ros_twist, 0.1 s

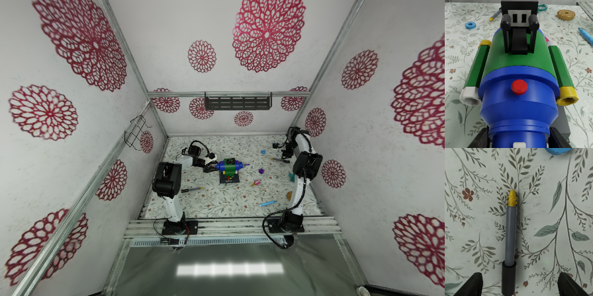R 468 -416 78, 12 12 -99, 96 -26 9, 66. L 350 96 110, 3 -91 -42, -100 -3 0, 51. Camera -137 65 878, 65 -1 -76, -2 -100 0

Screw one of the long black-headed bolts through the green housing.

right_twist: {linear: {x: 0.021, y: -0.023, z: -0.005}, angular: {x: -0.03, y: -0.06, z: -0.03}}
right_gripper: {position: 0.067}
left_twist: {linear: {x: 0.000, y: 0.000, z: 0.000}, angular: {x: 0.00, y: 0.00, z: 0.00}}
left_gripper: {position: 0.010}
